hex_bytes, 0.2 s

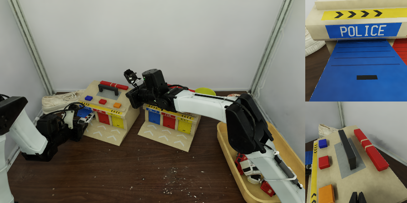R -100 499 665, -70 39 60, 65 0 76, 0. L -313 626 620, 33 34 88, 93 3 -36, 39. Camera 669, 0 63 78, 100 0 0

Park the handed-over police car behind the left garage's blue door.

7D1809817800800800FF181180084C800800800FFF
